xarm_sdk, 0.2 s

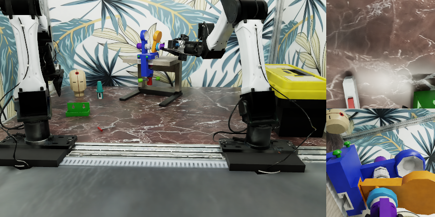R 469 -39 241, 39 92 0, 20 -9 97, 24. L 318 397 75, 14 -5 -99, 11 -99 7, 38. Camera -658 -73 354, 95 4 -32, 4 -100 0
right.set_servo_cartesian([469.2, -38.5, 241.5, 89.7, -12.9, 156.9])
right.set_gripper_position(211)
left.set_servo_cartesian([317.9, 396.8, 74.6, 176.1, -7.8, 7.1])
left.set_gripper_position(345)

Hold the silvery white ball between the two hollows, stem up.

right.set_servo_cartesian([469.2, -38.8, 241.4, 89.7, -12.8, 156.9])
right.set_gripper_position(0)
left.set_servo_cartesian([307.3, 426.4, 69.8, 180.3, -6.3, 10.5])
left.set_gripper_position(352)
